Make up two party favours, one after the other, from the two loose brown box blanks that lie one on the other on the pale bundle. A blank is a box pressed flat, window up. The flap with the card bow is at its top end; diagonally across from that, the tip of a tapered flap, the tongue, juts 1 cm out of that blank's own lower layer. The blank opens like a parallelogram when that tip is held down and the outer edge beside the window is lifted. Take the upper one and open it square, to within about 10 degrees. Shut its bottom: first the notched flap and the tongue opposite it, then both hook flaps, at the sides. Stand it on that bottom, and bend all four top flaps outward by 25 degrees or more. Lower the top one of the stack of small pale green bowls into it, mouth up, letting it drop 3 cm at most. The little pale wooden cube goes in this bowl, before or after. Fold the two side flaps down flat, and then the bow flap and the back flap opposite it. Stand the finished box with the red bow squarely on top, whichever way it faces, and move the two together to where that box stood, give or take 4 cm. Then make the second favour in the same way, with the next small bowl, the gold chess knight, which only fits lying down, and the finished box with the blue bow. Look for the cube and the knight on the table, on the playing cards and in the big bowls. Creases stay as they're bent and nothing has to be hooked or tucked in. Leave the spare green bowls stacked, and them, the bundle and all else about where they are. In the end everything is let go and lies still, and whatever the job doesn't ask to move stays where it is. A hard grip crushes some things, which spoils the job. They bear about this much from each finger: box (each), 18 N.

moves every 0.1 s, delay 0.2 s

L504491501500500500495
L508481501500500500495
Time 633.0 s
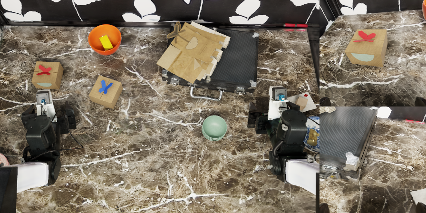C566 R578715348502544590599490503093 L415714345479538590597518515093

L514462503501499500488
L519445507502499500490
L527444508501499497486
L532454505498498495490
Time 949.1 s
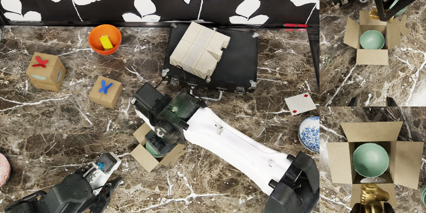C566 R500700313488598513571500570023 L470693289555564554570501429030

R495498505502498501500
R496499505
R495499505
R496499505
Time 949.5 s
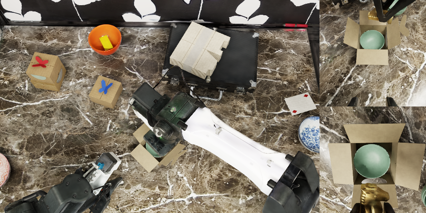C566 R499700314488598513571500571023 L470693289555564554570501429030

R497499504
R498499503
R498499502
R498499502
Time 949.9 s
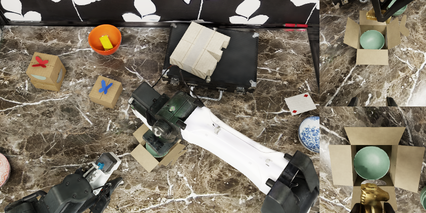C566 R499700314487598513570499572023 L470693289555564554570501429030

hold
hold
hold
hold
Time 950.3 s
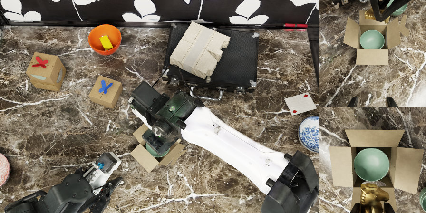C566 R498700315487598514569499572023 L470693289555564554570501429030

hold
R499508501
R498515501
R496527502
R497539501
R496545502
R495542502
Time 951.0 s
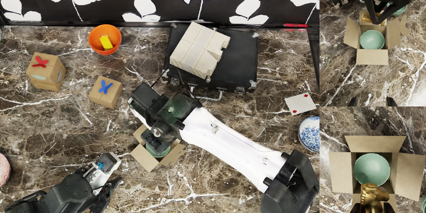C566 R497703316486598515569499572023 L470693289555564554570501429030

R494531502
R496523501
R498520500
R500516498
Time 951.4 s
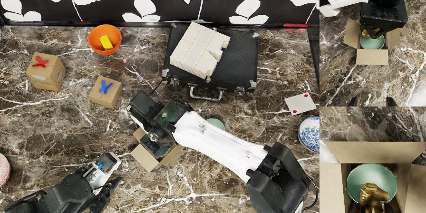C566 R496715317487598514569499572023 L470693289555564554570501429030

R502518497
R503517496
R504518495
R504515495
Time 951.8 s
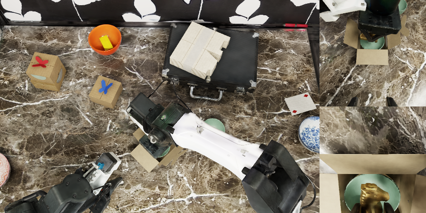C566 R495718318486598515569499572023 L470693289555564554570501429030

R503514496
R504514496
R504516495
R505518494
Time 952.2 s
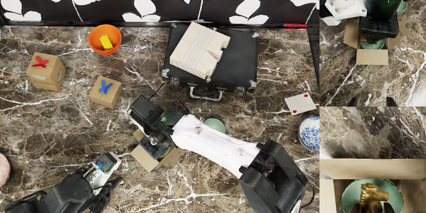C566 R495721318485598516569499572023 L470693289555564554570501429030

R505515495
R505511495
R504508495
R504507495
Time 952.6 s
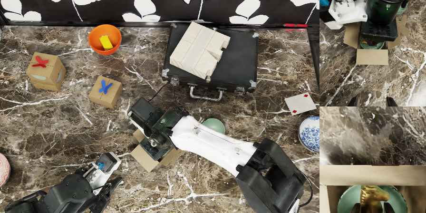C566 R495724318486598515569499572023 L470693289555564554570501429030

R505507495
R505507495
R504506495
R502503497
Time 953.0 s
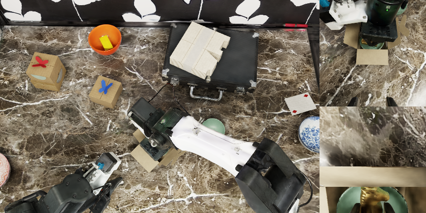C566 R495724318486598515569499572023 L470693289555564554570501429030

R502502497
R502502497
R502502497
R502501497
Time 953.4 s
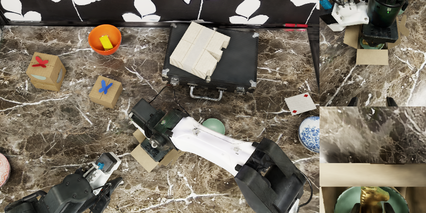C566 R495725317486598515569499572023 L470693289555564554570501429030

R502501497
R502501497
R502501497
R502501497
R502501497
R502501498
R502501498
R501501499500500500514
R501501498500500500511
R500499499500500500506
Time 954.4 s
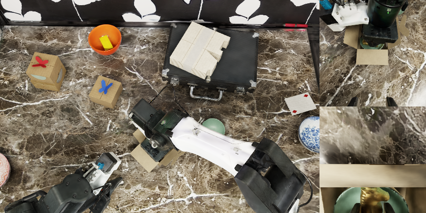C566 R496725317486598515569499572025 L470693289555564554570501429030

R495494503
R495494505
R495494504
R495494504
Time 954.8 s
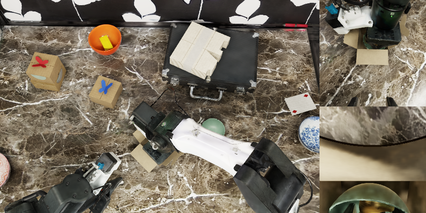C566 R497727315489598513569498572034 L470693289555564554570501429030

R495494504
R496486504
R498479502
R500467500
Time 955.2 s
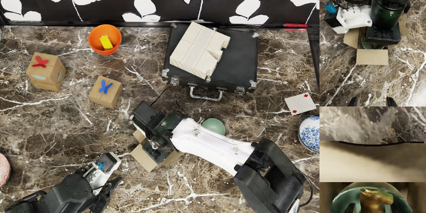C566 R497726316488598514569498572034 L470693289555564554570501429030

R503457497
R504447498498500498519
R505442499496500496519
R513453493500500500517
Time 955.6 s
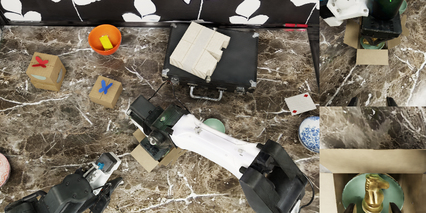C566 R495718317487598514569499572039 L470693289555564554570501429030

R525473483504500504508
R533494476507500507505
R526493481513501513500
R512491491518501520500
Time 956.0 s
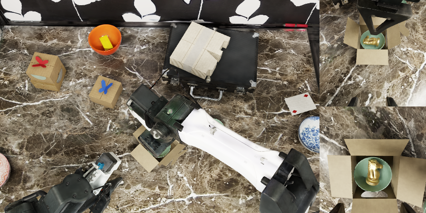C566 R499704314485598516569499572060 L470693289555564554570501429030

R506493496520501522500
R504497499521501522507
R502499501521502522507
R501501502521502522511
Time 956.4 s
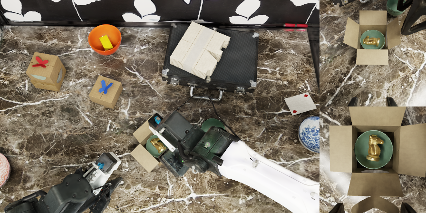C566 R507704305472592527569500573062 L470693289555564554570501429030

R500501503520502522508
R499502505519502521513
R498502506519502521509
R496502507518503520510
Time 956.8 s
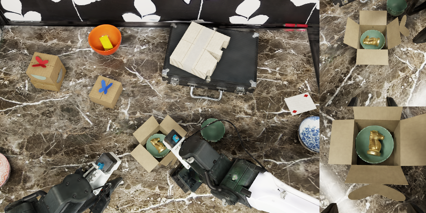C566 R512709301458581541568499573076 L470693289555564554570501429030

R495502508518503519506
R493499510517503518507
R493498511516503518500
R492496512514502516500
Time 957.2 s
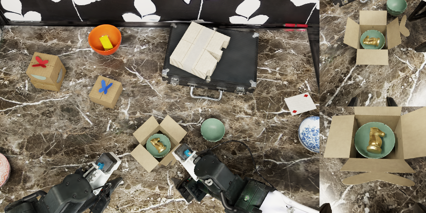C566 R513715299449570550568498573089 L470693289555564554570501429030

R491497512513502515500
R491497511511502512500
R493496511511502511500
R493494510510502511500
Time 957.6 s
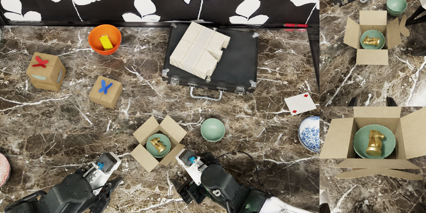C566 R513720300443560556569499572092 L470693289555564554570501429030

R495495509510502510500
R496496508509502509500
R497495508509502508500
R497493507508501508500
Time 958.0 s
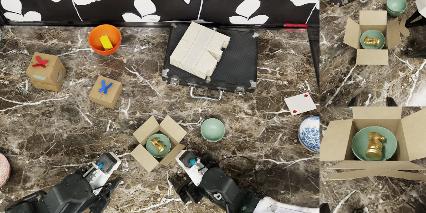C566 R511722301440555559569499572092 L470693289555564554570501429030

R498493506508501508500
R498494506508501507500
R499495505507501506500
R500493505507501505500
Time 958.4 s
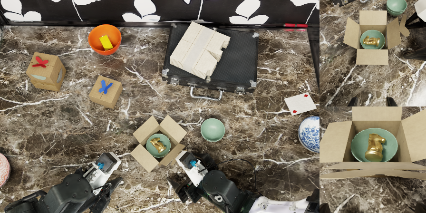C566 R510724302438550560570499572092 L470693289555564554570501429030

R500490505506501505500
R501491504505501504500
R502493503504501503500
R503495503504501502500
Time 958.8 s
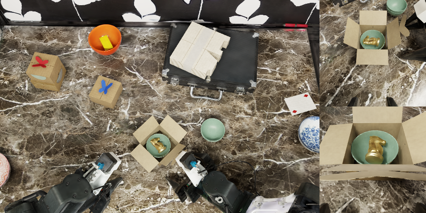C566 R510724302437547561569500572092 L470693289555564554570501429030

R503496503503501501500
R503497503503502501500
R502498502
R501499501
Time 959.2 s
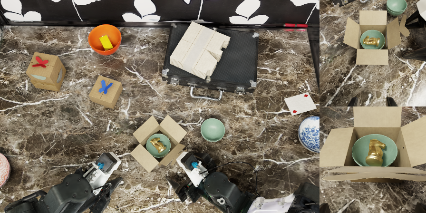C566 R510723302436544562569499572092 L470693289555564554570501429030

hold
hold
hold
hold
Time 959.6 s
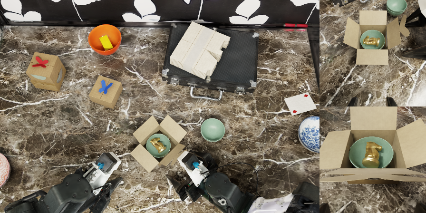C566 R510722303437543564571498571092 L470693289555564554570501429030

R499501500 L502502503496501501500
R498502501 L504504505492502502500
R496503503500499501500 L508506510485503504492
R494502505501499502500 L512504511480506505492
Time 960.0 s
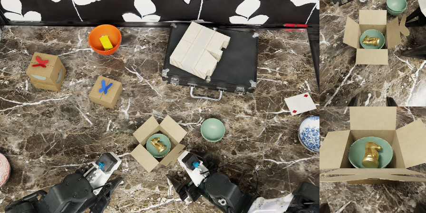C566 R510723303437543565571498571092 L470693289554565553570500429030

R492500507502499503500 L515504511477508506490
R489496507503499504500 L515505508476509505494
R488493509503499505500 L514507505475510505492
R488492510503499506500 L512508503474509505494
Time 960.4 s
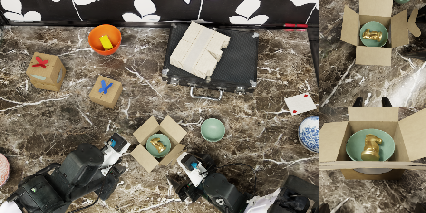C566 R510726303438545564571497571092 L473696296548579538571491430019

R488493510503499506500 L512507503474509505493
R489495509503499505500 L510508502473509506500
R489495509503499505500 L508509501472509506500
R489494510503499505500 L507509500472508507500
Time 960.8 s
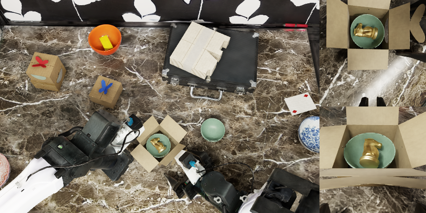C566 R508727305437542565571497570092 L478698302543589515568479430009

R487495512504499505500 L503506494479506505500
R486496513504499505500 L499503488485505503500
R483496514503498505500 L495500484491503501500
R482494515502498504500 L495499488493502501500
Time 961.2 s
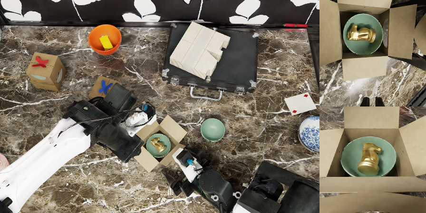C566 R506728308437540566571497570092 L482701306538592494566469431007

R482493515502498504500 L497499492495501500500
R487495510501498503500 L497499493495501500500
R494501504 L498499494496501500500
R497501501 L499499497
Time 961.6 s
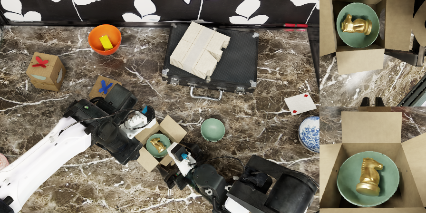C566 R502726312435535568572497570092 L481701304537592489565466432007

R497498501
R497496501
R498493502
R497491502
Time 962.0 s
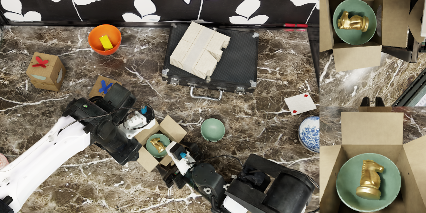C566 R501726313435535567571497570092 L481700303537592487564465432007

R497489502
R497489501
R498490501
R497490501
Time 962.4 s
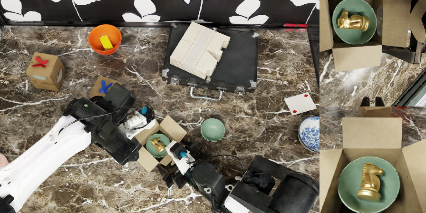C566 R501725313435535567571498570092 L481700303537592487564464432007

R497492502
R497495502
R497495502
R497494502
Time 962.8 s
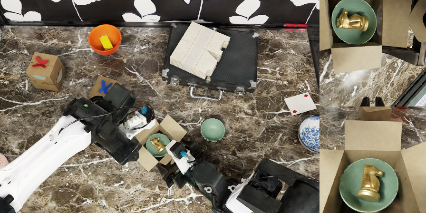C566 R501723313435536567571497570092 L481700303537592487564464432007

R497494502
R497494502
R497495502
R498497501
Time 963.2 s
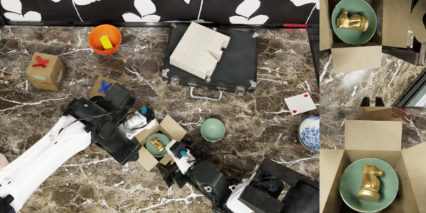C566 R501723313435536567571498571092 L481700303537592487564464432007

R499498500
hold
hold
R500502500 L500500500492479503513
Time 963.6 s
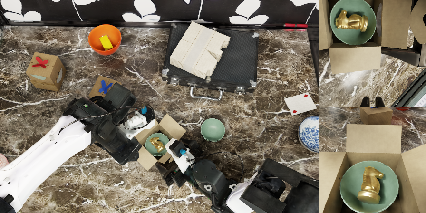C566 R501722313434536566570498571092 L481700303537592487564464432007

R500504500 L500500500484458505513
R500507500 L500500500477441507526
R500511500 L500500500473432508520
R500514500 L500500500472428508529
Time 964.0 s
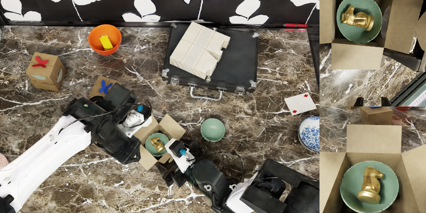C566 R501722313434536566570498571092 L481700303537592487578462450024

R500514500 L500500500471425509519
R500507501 L500500500470424509528
R500503501 L500500500470423509519
L506502509479444509510
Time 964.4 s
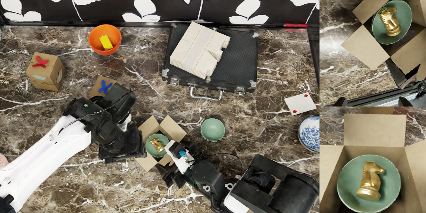C566 R501726313434537566570498571092 L481700303536593488592466519061

R501503500 L513503517488465509500
R501504500 L520506527496482510500
R501505500 L522508530499491512500
R501503500 L519508525500496513500
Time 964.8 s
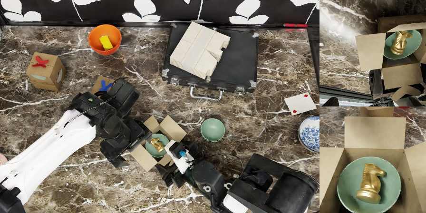C566 R500726313434535566570498571092 L484700307534593490572481567075

R501502500 L517509526501498514500
L514509523501499515500
L512509521501499514500
L505508511500499512500
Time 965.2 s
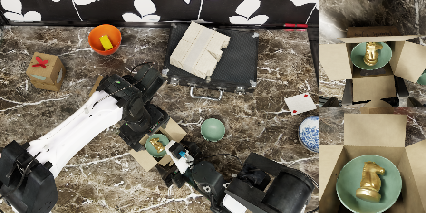C566 R500726313434535566570498571092 L494702318527596492571486569075

L501509506499499510500
L500509505498499509500
L503509506498499508500
L504510505498499508500
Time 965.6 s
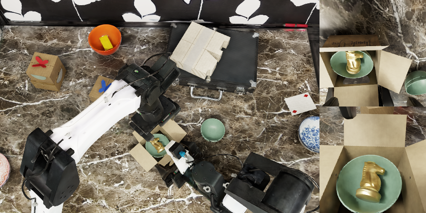C566 R500726313434535566570498571092 L499704324521598494572489569075

L502509501498499507500
L501508499498499507500
L500507499498499506500
L501507500499499506500
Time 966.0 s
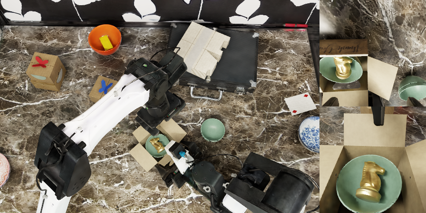C566 R500726313434535566570498571092 L502705328518598493572491569075

L501508500499500506500
L500507499499500506500
L498506497499500506500
L496505495499499506500
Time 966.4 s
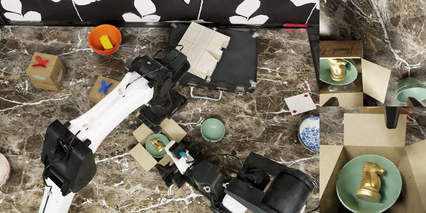C566 R500726313434535566570498571092 L504706330517598493572492569075

L496505494499499505500
L496505494499499505500
L497505494499500505500
L497504495499500504500
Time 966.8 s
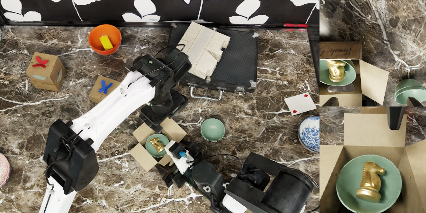C566 R500726313434535566570498571092 L504706330516598493572493569075

L497504496499500503500
L497503499
L498503500
L498503499
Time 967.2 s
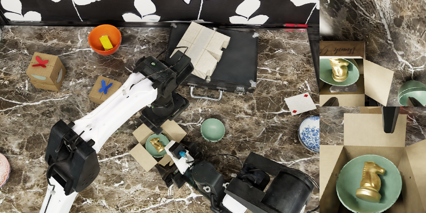C566 R500726313434535566570498571092 L503707329513599493573495569075

L499502499
hold
hold
hold
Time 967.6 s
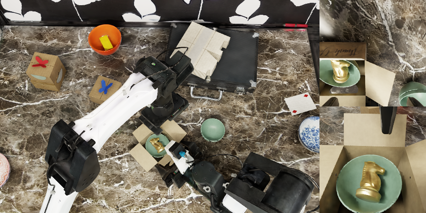C566 R500726313434535566570498571092 L503707329513599493572496569075

R501501499500500500495
R501501499500500500495
R500500500500500500494
R500498500500500500494
R499498500500500500495
hold
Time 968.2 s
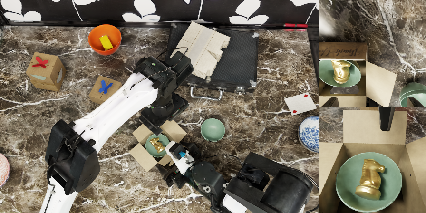C566 R501727313434536566570498571085 L503708328512599492573496569075

R499498500
R499498500
R500498500
hold
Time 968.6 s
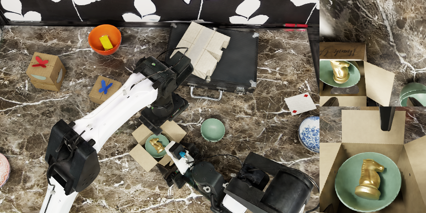C566 R501727313434536566570498571083 L503708328512599492573496569075

hold
hold
hold
hold
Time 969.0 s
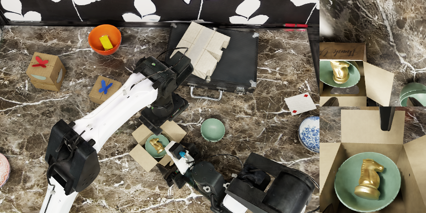C566 R501727313434536566570498571083 L503708328512599492573496569075

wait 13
L500504500
L500509500
L500515500499500501500
L500518501
L501520502
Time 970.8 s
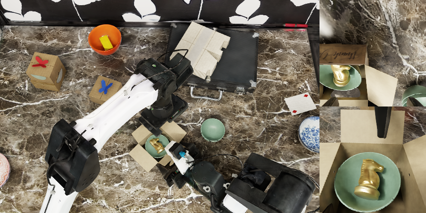C566 R501727313434536566570498571083 L502710328511599491573498569075

L501525501500501500500
L502517502
L504508504
L501502502
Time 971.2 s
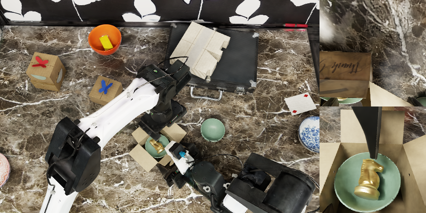C566 R501727313434536566570498571083 L502716327510599490573500569075

L497499497
L493492493
L492482492
L492471492503501498500
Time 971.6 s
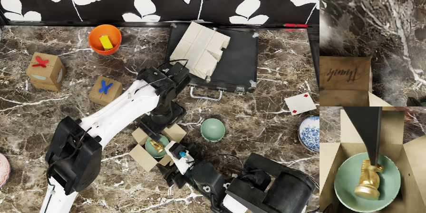C566 R501727313434536566570498571083 L501719326510599489573500569075

L489466489503501498500
L486470485
L483476482
L481484481
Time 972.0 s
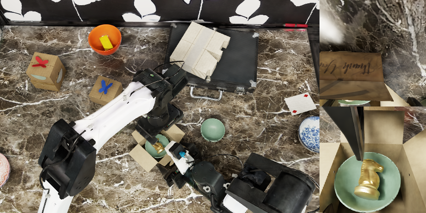C566 R501727313434536566570498571083 L499715324510599490573500569075

L481488482
L484493486
L487495490502500498500
L490496495
